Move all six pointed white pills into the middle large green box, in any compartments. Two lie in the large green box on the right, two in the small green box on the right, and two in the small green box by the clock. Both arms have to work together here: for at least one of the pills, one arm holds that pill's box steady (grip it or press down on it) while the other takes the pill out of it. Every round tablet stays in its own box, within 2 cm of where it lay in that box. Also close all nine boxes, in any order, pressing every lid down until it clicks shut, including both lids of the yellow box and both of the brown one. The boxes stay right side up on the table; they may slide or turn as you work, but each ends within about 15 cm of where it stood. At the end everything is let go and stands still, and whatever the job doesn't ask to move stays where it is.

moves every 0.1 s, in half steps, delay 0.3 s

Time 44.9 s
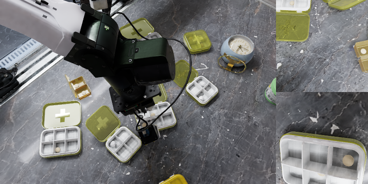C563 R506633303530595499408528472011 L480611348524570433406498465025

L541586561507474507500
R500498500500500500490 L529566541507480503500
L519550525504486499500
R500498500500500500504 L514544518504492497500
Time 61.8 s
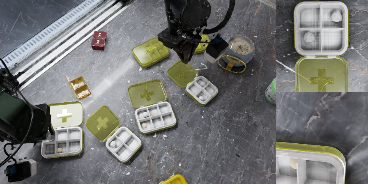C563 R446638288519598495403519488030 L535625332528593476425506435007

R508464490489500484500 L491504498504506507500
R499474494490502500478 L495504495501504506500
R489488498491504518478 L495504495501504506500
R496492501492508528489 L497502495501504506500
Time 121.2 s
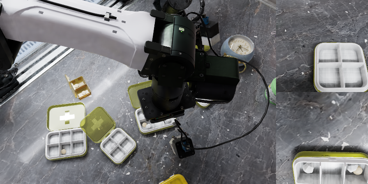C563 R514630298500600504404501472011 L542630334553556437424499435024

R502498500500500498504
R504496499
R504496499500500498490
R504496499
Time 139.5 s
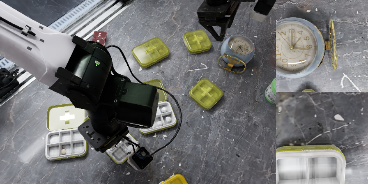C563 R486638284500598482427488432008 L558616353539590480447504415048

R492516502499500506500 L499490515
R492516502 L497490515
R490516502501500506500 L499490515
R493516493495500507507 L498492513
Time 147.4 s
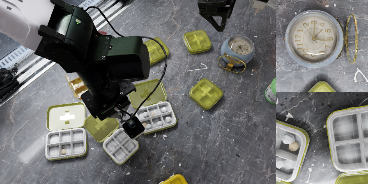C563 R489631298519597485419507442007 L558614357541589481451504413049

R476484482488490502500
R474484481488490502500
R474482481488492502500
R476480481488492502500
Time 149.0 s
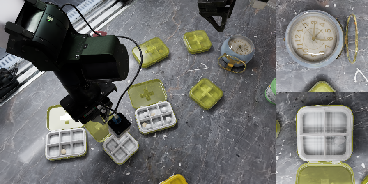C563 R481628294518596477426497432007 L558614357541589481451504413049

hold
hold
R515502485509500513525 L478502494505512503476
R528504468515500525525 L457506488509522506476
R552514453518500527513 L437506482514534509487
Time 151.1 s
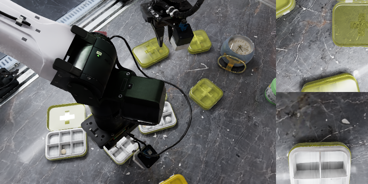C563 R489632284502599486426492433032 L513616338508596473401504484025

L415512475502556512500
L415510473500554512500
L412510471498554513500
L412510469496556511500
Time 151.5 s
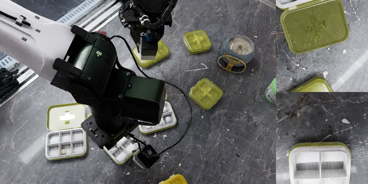C563 R489632284502599486426492433032 L501617333499596472400501507025

L412510467492556512500
L411510465490556512500
L411508465488554513500
L411508463486554513500
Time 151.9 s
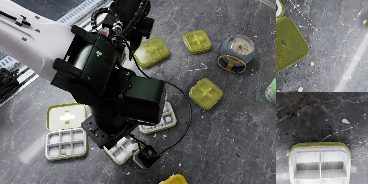C563 R489632284502599486426492433032 L488617329488595472406498533025

L409508464486554513500
L409508464484554511500
L407508464482554512500
L409506464480554512500
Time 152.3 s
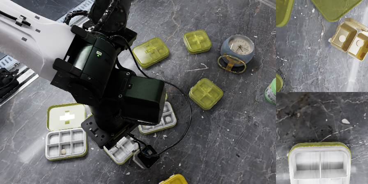C563 R489632284502599486426492433032 L475618324477593470417497556025

L433506473486540511500
L439508474488536511500
L442510477487534509500
L440510476487534509500
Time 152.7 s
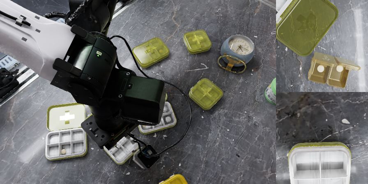C563 R489632284502599486426492433032 L462618320467589469433501574025

L450510486491526508500
L461516490495520507500
L472522492497514507500
L474528491499512506500
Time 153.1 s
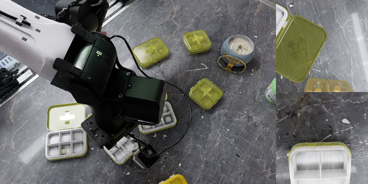C563 R489632284502599486427492433032 L455618317461587468444505582025

L472530493501510506500
L473532497503510505500
L473532499503510505500
L475530499503510505500
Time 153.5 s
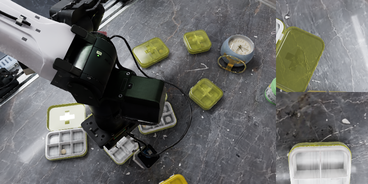C563 R489632284502599486427492433032 L453620316459585467446507584025

L478528501503508505500
L480526502505508505500
L482522504505506505500
L485522505505506505500
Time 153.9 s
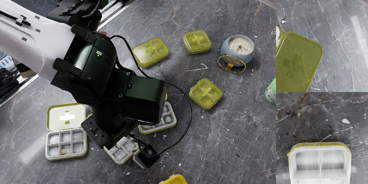C563 R489632284502599486427492433032 L451622315459585468448507585025

L487518505505506505500
L487518507505506505500
L487520507505506505500
L489518506505506503500
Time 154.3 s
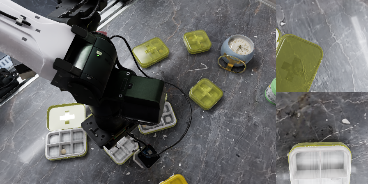C563 R489632284502599486427492433032 L451622315458585467448508585025

L493512506
L495506503
L498500502
hold
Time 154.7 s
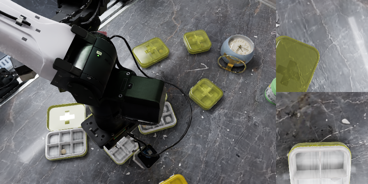C563 R489632284502599485427492433032 L449624316456585470450505587025

hold
hold
R496518503501500506500
R491534504504500511500
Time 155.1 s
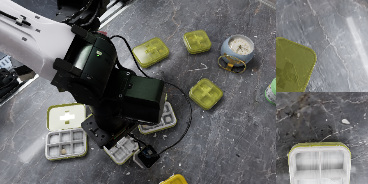C563 R489632284502599485427492433032 L449624316456585471451505587025

R487548505505500515500
R485560505506500519500
R485554505506500517500
R487544505505500513500
R491526504504500509500
R495514503
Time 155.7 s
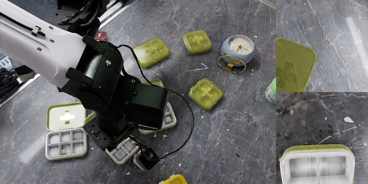C563 R487639285495599487427488432032 L449624316456585471451505587025

R495510503
R495510503
R487514497497500507500
R482514491494500509500
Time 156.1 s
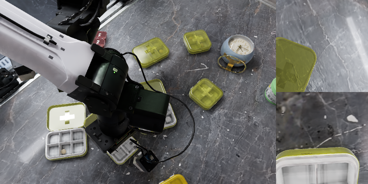C563 R487640285494599488428487432032 L449624316456585471451505587025

R482514491494500509500
R483514495498500509500
R482524500500500510500
R480534502503500514500
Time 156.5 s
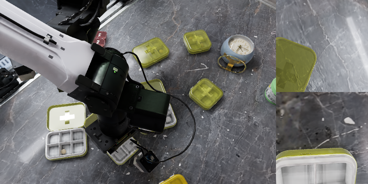C563 R487640284493599485428485433032 L449624316456585471451505587025

R480534502503500514500 L502510500500492500500
R480530502502500512500 L504522501500486500500
R484520501502500510500 L513530502500488500500
R486514501502500508500 L518526498498490498500
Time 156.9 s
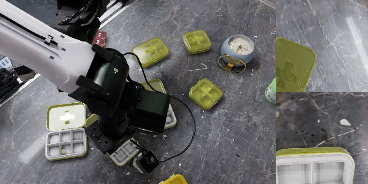C563 R486642284491598485428483433032 L449625316456585471451504587025

R486514501502500508487 L522514496494492499500
R486514501502500508487 L524510497494494501500
R488514500501500506493 L529504500494494501500
R488514502 L532494496492494502500
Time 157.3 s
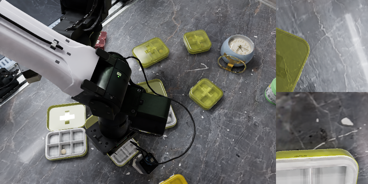C563 R486642284490598485428483433027 L450631319457586472449502586025

R490514502 L521478494498498488500
R490514502 L513468495509500474500
R494498501500500500506 L514452499518500460500
R500482500499500494506 L517448505523500452500
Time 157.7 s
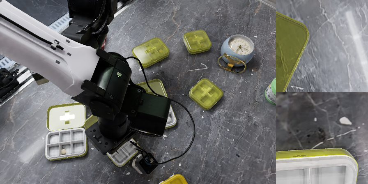C563 R486642284489598485428482433020 L453634320458587472447502585025

R504466499498500490500 L526482525533500450500
R514450497497502484500 L539510539537498452500
R516440497496502482500 L543526542536496458500
R516440497496500482500 L536522536526496468500
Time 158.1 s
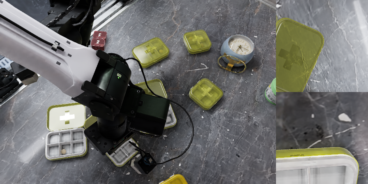C563 R485643284488598485429481432025 L452623316473593476448508585025

R518438496496500480500 L526508525516496480500
R518442496496500480500 L517500513508498488500
R518442496496502480500 L511498504503496493500
R518442498496502480500 L508498500501496494500
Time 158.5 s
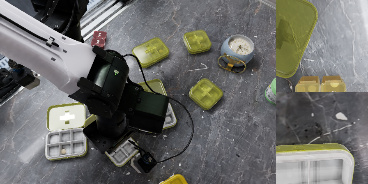C563 R485640284491598485428483432025 L457627321489599490449503586025

R518442498496500480500 L506498499
R516442497496500480500 L504498497
R516446497496502482500
R514452497497502484500
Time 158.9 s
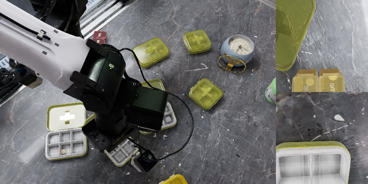C563 R486637283494598484428484433025 L458627321491599490449504586025

R512460500497502486500 L500504502
R514460497497502486500
R514460497497502484500
R514464497497500486500
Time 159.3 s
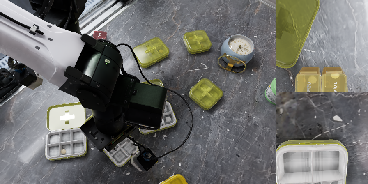C563 R486636283495599484428485433025 L458627321492599489448505585025

R510476498498500490500
R506492501
R504502501
R502504500
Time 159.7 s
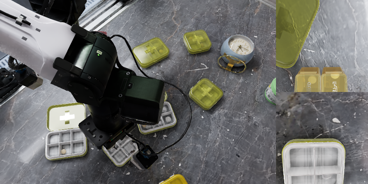C563 R488630283501598482427488433025 L458627321492599489448505585025

hold
R502504500
R502504502
R502504502
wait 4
R495488476498506490500 L509502504502502502500
R488474451498512482500 L520502508
R472474434497518474483 L518502507
R462472424495522466483 L511496502
R478476451494514473491 L509492496496504503500
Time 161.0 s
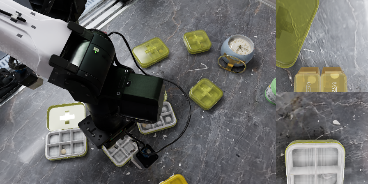C563 R487630281502598482425490434025 L458628322493599491448504585025

R499482478496504480500 L510498498495504503500
R515486495497496486500 L512504500495502503500
R511492504498494492500 L516506497495502503500
R505494503499496494500 L514498491491500504500
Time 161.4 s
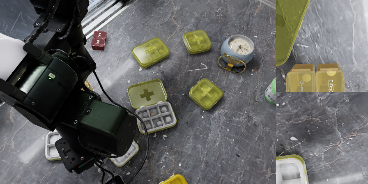C563 R481628270510597480417497445008 L459630324494600493449502586025

R501494504 L515496493491500504500
R501492504 L513496491491500504500
R500490502 L507492486491502504500
R502492502 L504492481489502504500
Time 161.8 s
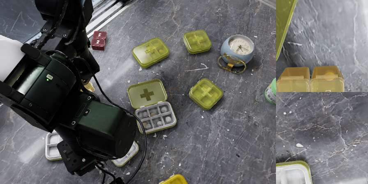C563 R482628270513597480417499444008 L461635325494600495449501586025

L505500483489502504500
L505508483489502504500
L505516483491500504500
L505514483493500504500
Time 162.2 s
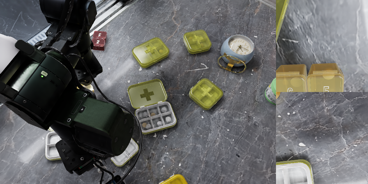C563 R483626271515597479418501443008 L462636326494600495449501586025

L505514483493500504500
L505494483495500503500
L505472483495500503500
L503458483495500503500
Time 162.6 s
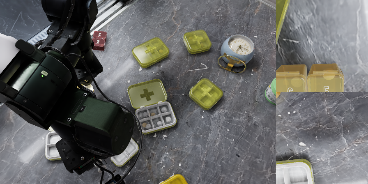C563 R483626271515597479418501443008 L462636326494600493449502586025

L503444483495500503500
L513424495496494503500
L526408507500488502500
L528412508500488500500
L549414510494480501524
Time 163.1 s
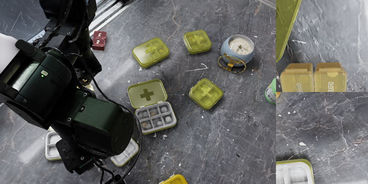C563 R483626271515597479418501443008 L461632324493599492449503586025

L566428515492474502524
L582438520492470502513
L590454522494470501500
L589468525496472501500
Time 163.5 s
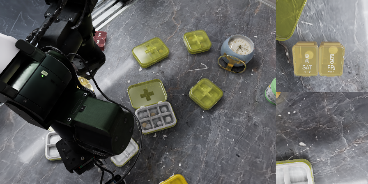C563 R483626271515597479418501443008 L467623326494600492443503582048

L589476527496472499500
L564478515494480499500
L564476513492480500500
L569476517492478500500
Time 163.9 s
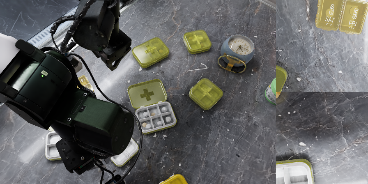C563 R483626271515597479418501443008 L482620330495600493431502572048

L584476523492474500500
L568474515491480498500
L566474511489480498500
L568478515491480498500
